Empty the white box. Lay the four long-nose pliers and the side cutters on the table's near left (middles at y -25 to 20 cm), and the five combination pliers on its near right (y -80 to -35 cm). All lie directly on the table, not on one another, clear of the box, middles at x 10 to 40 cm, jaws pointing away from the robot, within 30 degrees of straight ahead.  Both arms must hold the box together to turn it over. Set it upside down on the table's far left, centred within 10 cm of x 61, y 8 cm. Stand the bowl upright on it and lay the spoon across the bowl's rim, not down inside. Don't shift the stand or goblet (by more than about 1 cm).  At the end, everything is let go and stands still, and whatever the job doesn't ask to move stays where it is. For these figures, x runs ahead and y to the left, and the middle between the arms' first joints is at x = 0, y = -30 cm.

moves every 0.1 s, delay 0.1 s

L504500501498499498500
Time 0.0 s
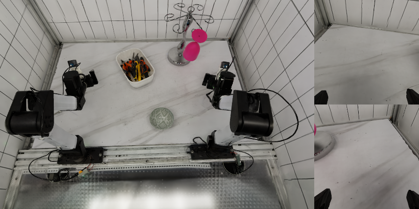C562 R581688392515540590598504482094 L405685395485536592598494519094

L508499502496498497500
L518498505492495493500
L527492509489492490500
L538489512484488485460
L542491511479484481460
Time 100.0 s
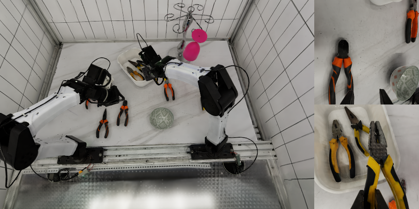C562 R499683391485579560594492534013 L461683357541586530589454509023

R561499458503521499490 L514496582513468524500
R562502459503522499490 L513499580513470522500
R564506459502523498490 L513501576511472521500
R565511462502524497490 L514506570509476519500
R567516463501524496490 L515509566507480518500
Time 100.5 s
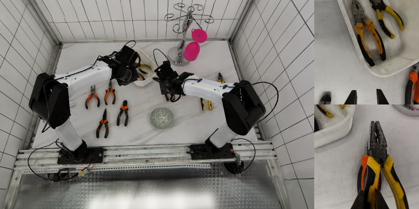C562 R521688374499580560599491513013 L472684390507588548591475533022

R561522467500522495490 L512510554505484516500
R556526472500521495490 L510510545503487514500
R541527481501516495490 L504508528502490512500
R529527489502512496490 L500507517501492510500
R517519498504508498490 L495506504499494509500
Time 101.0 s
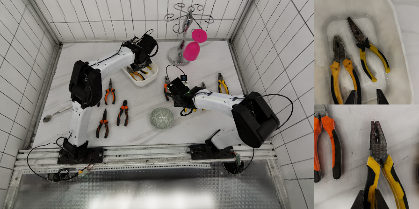C562 R538700362513582555599487495013 L479687410491585552588482544022

R511515503505506498490 L494504499499496507500
R509509504505505497490 L494504496499497506500
R509505502504505497490 L495505496499498506500
R510501501503504496516 L496504497500498505500
R511500500502504495516 L497504498500499505500
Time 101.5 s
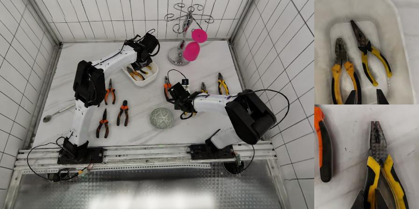C562 R538705363512581557599490493013 L478687410488585551587485546022

R512500498501504495514 L498504498500499504500
R513503494499503495500 L498504499500499503500
R513505492497503495500 L498502500
R513506491497503495500
R512506491496502495500
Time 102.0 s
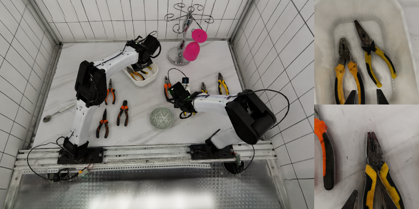C562 R538703365513578561599491491027 L477689410484584551587488547022

R510506491496502496500
R507502491497501497500
R504497493
R501485494
R498473494
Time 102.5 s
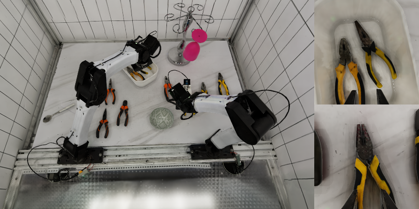C562 R542703362518580558598486489027 L477688410483584551587488547022

R496458496
R494448498
R496451497
R499459495
R500476493497499498500
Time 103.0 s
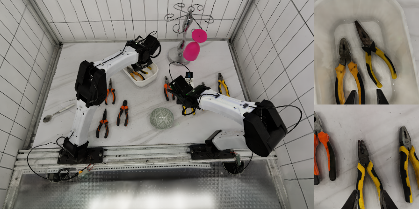C562 R541686362517578560599488488027 L477688410483584551587488547022

R500486494497499498500
R499492496
R497493499
R495492502
R493491503
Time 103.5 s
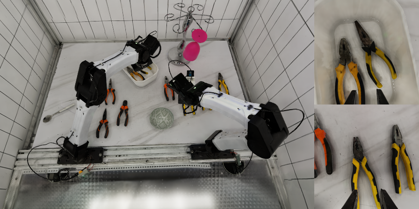C562 R542685360520580557598484488027 L477688410483584551587488547022

R493491503502499502500
R494492503
R496495502
R499498500
R499499500
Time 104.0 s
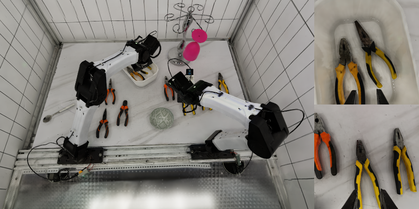C562 R541683361518579558598486489027 L477688410483584551587488547022

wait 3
L500503502498500497500
L499507504496499494500
L499516509493498490500
L497525515491496488500
L496536520492496490500
L497543520494497493500
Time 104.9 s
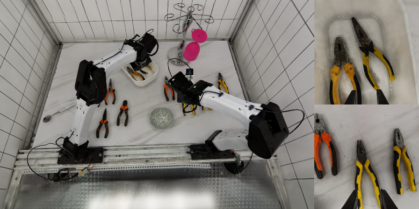C562 R541683361518579558598486489027 L476693414490588546584483551022

L501543516496499496500
L504538516498501497500
L505527515500501497500
L503519515501501497500
L501511512
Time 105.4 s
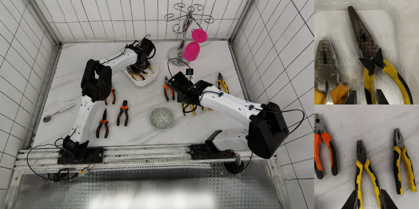C562 R541683361518579558598486489027 L476707418491590542583483553022

L501507509
L500505506
L500505503
L500505502
L499506502
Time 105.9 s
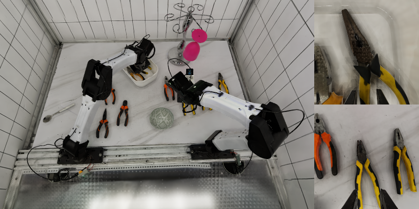C562 R541683361518579558598486489027 L476708420493590544583481553022

L499506502
L499505501
L499503501
hold
hold
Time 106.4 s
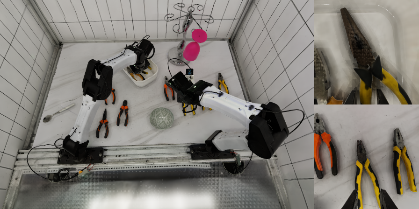C562 R541683361518579558598486489027 L476710420493590543583481552022

hold
L499499502
L497498503
L496499502500500500477
L496500500500500500477
L498500499500500500487
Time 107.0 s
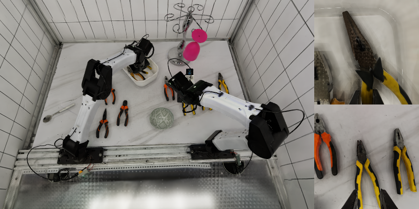C562 R541683361518579558598486489027 L475709421494590543583481552014

L498500499500500500486
L498498499501499500486
L498495499502499499490
L498484499506499496490
L498474500509499493490
L499456500511499492490
L500438502512499491490
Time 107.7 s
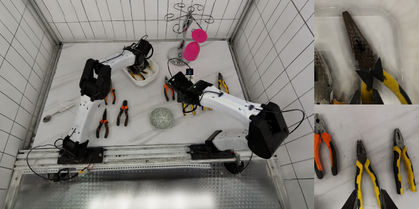C562 R541683361518579558598486489027 L475709420496589546583478551014

L502429505512499492490
L504424508512498492490
L502437507510498494490
L501451504508498496490
L499463501506498497490
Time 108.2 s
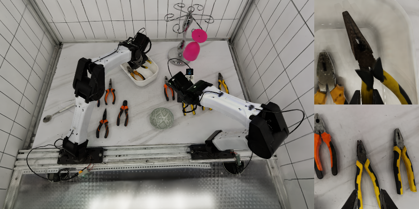C562 R541683361518579558598486489027 L475697421500586551582471549014

L499467501505498497490
L500466502506498497490
L501465503507498496490
L501465504507498496490
L501465504507498496490
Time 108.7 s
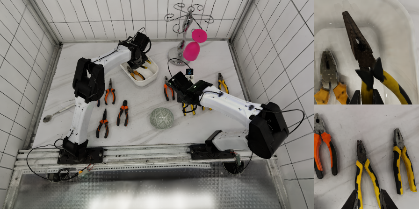C562 R541683361518579558598486489027 L475696420500587550582472550014

L501467504507499496490
L501473504506499497490
L501484503504499499490
L500497502
L499506501
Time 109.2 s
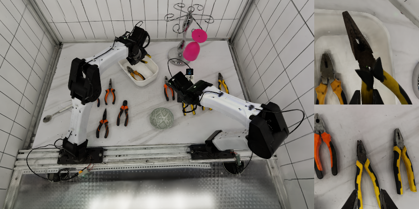C562 R541683361518579558598486489027 L475686421503583556580465548014

L499508500
L499508500
L500507500
L500507500
L500507500
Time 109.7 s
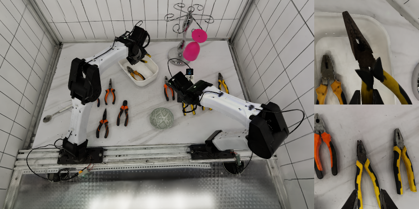C562 R541683361518579558598486489027 L475686422502583556580465549014

L500507500
L500507500
L500507500
L500507500
L500507500
L500506499
L500504499
hold
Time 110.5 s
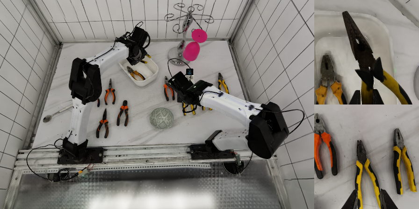C562 R541683361518579558598486489027 L475687422501583556580466549014

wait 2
R495500504500497501500 L499496498
R490500508499494501500 L498492498
R478500518498487503500 L492487490500503500490
R468499527497480504500 L485481482500505500490
R454497538495471506500 L473476466500510501490
R444495544494464507500 L465462459503514499490
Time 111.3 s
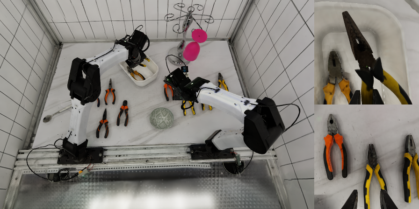C562 R533683367508582556599488503027 L471692415499586551583473549014

R435494548494458509500 L458456453506518497490
R432494547494455509500 L458459452507521496490
R433497546494455509500 L459470450507523496490
R434499545494456509500 L461480449506525497490
R437504544494459509500 L462487447505526497490
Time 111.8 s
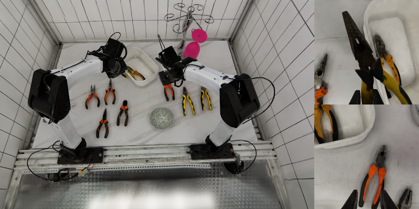C562 R509681389476586545588499548027 L449685392507586550591473533014

R441508541494462508500 L463488446505527498490
R450512533493467506500 L465490446505527498490
R459514526493472505500 L466493445505528498490
R472512514494479503500 L466499443504528498490
R483511506494484502500 L465505439502529499490
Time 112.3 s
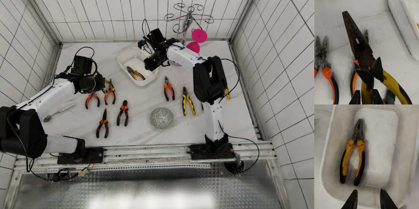C562 R488684407456585529565508575027 L428685369517585550596474512014

R493509498494489501500 L468510437501530499490
R498507495495493501500 L471513436501531498490
R501507494496495501500 L476514438501532497490
R502507495496497501500 L481514439501532496490
R502506496497497501500 L487513444502533495490
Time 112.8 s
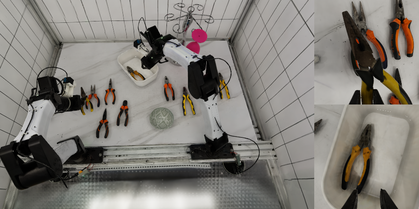C562 R485685408454585524560509580027 L406692346522587543597478495014

R502506496497498501500 L491513447504532494490
R501506497497498501500 L497516455505530493490
R501506497 L502518462506527493490
R500506497 L510519476508523493490
R500503498 L513520486508518493490
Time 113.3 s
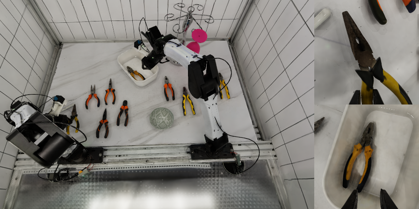C562 R486686407453585521558512581027 L395702328531589534594477474014

L515517496508513494490
L513513502508508495490
L511506504508504495490
L511501505507502494490
L511496504506501493516
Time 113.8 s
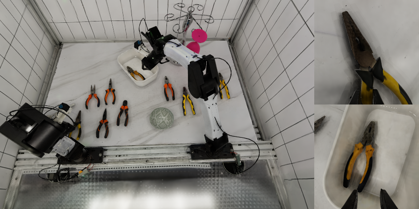C562 R486686407452586521558513581027 L396710326534588533590478463014

L513494504505500493516
L514494503504500492514
L515493503504500492500
L516493502504500491500
L516493501503500491500
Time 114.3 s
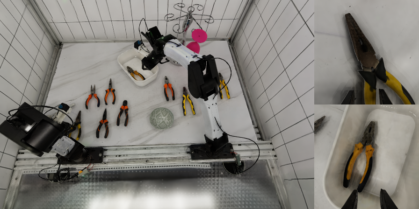C562 R486686407452586521558513581027 L395710327534588534590480462028

L514494500502500492500
L510496500501500494500
L505495499501499497500
L503493498
L501482497
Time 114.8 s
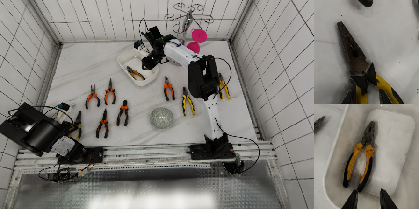C562 R486686407452586521558513581027 L398709328539585537589476462028

L498472497
L496458498
L494449498
L498451497
L501457495
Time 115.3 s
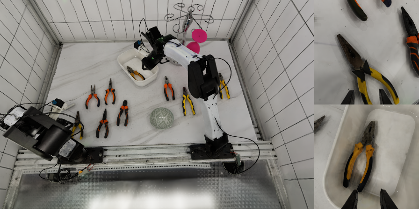C562 R486686407453586520558513581027 L396694327538584539590477462028

L504472495497501498500
L503483495497501498500
L501491497
L498494499
L495496500
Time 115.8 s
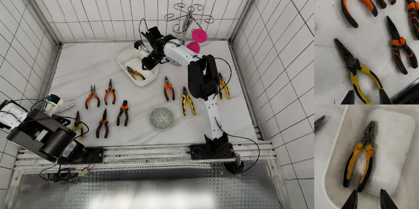C562 R486686407453586520558513581027 L399688326542583536588472462028

L494496501500500504500
L494497501500500504500
L494497501500500504500
L496499500
L497500500
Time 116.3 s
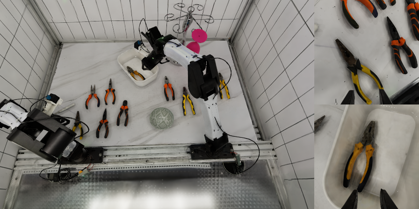C562 R486686407453586520558513581027 L398687326541583537588473462028

L498501499
L498501499
L498501499
L498501500
hold
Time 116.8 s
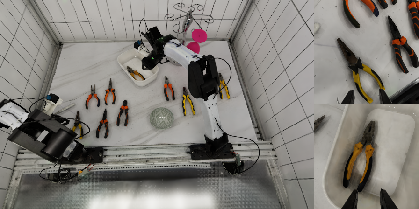C562 R486686407453586521558513581027 L398687326540584537589474462028

hold
hold
R498504501501500500506
R496508502501500500506
R491517505
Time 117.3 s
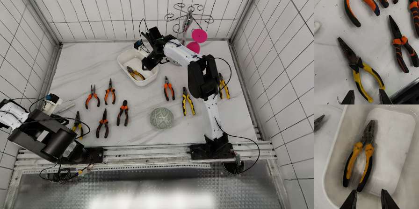C562 R486687407453586520558513581031 L397687326539584536589475462028

R487523510503500500500
R481532512503500500500
R477536512503499500500
R475534512503499501500
R475528514504500502500
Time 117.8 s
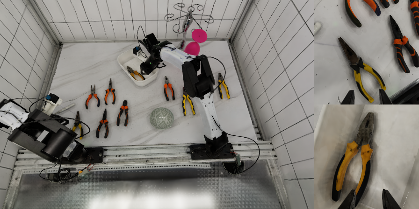C562 R482701408456588519558512581033 L397687326539585536589475462028

R478516516505501503500
R479505517506501504500
R484501513505500503500
R486497511504500503500
R489495509504500503500
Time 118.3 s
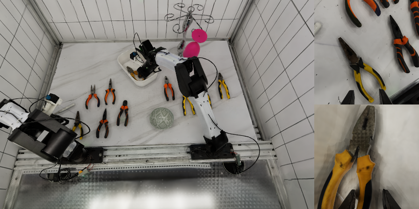C562 R478708411455587520558511581033 L397687326539585536589475462028

R490495507503500502500
R491495506503500502500
R491495505503500502500
R491495505503500502500
R492495504503500502500
